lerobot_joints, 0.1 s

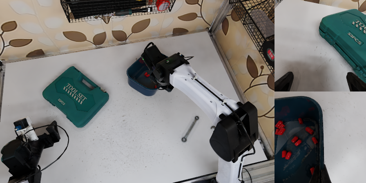R joints 21 122 105 -62 21 68, 445 -196 96, 29 -25 -92, -75 -65 -6, 3. L joints 9 88 21 32 10 -3, 361 332 52, 85 -5 -53, 4 -99 16, 94. Camera 136 -1 774, 39 -9 -92, -21 -98 1
{"right_j1.pos": 20.6, "right_j2.pos": 122.3, "right_j3.pos": 105.1, "right_j4.pos": -62.4, "right_j5.pos": 20.6, "right_j6.pos": 68.4, "right_grip.pos": 3, "left_j1.pos": 9.0, "left_j2.pos": 87.5, "left_j3.pos": 20.8, "left_j4.pos": 32.3, "left_j5.pos": 10.1, "left_j6.pos": -3.2, "left_grip.pos": 100}

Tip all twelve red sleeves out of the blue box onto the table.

{"right_j1.pos": 22.5, "right_j2.pos": 119.3, "right_j3.pos": 106.9, "right_j4.pos": -68.4, "right_j5.pos": 16.1, "right_j6.pos": 71.4, "right_grip.pos": 0, "left_j1.pos": 9.0, "left_j2.pos": 87.5, "left_j3.pos": 20.8, "left_j4.pos": 32.3, "left_j5.pos": 10.1, "left_j6.pos": -3.2, "left_grip.pos": 100}
